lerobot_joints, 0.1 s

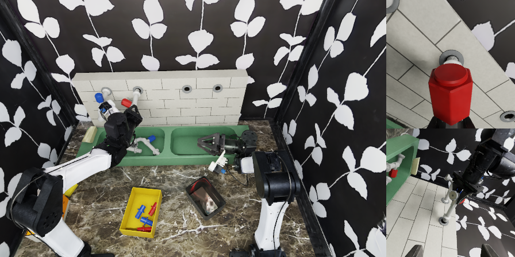R joints 6 111 51 74 -79 -98, 378 -111 222, 12 99 5, -36 -1 93, 56. L joints -23 95 63 28 -21 -49, 498 163 296, 100 -2 -8, 4 -67 74, 21. Camera -143 -71 889, 67 -1 -74, -1 -100 0
{"right_j1.pos": 5.5, "right_j2.pos": 111.0, "right_j3.pos": 50.6, "right_j4.pos": 74.1, "right_j5.pos": -79.5, "right_j6.pos": -97.8, "right_grip.pos": 59, "left_j1.pos": -23.0, "left_j2.pos": 95.5, "left_j3.pos": 63.2, "left_j4.pos": 27.9, "left_j5.pos": -20.8, "left_j6.pos": -48.7, "left_grip.pos": 22}

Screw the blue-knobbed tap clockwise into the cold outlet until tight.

{"right_j1.pos": 5.5, "right_j2.pos": 111.0, "right_j3.pos": 50.6, "right_j4.pos": 74.2, "right_j5.pos": -79.4, "right_j6.pos": -97.8, "right_grip.pos": 60, "left_j1.pos": -22.9, "left_j2.pos": 95.7, "left_j3.pos": 63.3, "left_j4.pos": 27.2, "left_j5.pos": -20.5, "left_j6.pos": -48.0, "left_grip.pos": 0}
